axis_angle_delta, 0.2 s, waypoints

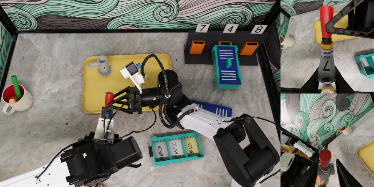R 299 85 217, -12 99 -4, 69 5 -73, 45. L 201 106 193, 65 7 -76, -7 -99 -15, 36. Camera 3 2 901, 43 -1 -90, 0 -100 0

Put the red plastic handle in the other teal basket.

right position: 0.2 1.0 0.7; rotation: 0.57 -0.82 -0.02 1.4; gripper: 4.5
left gripper: 0.0
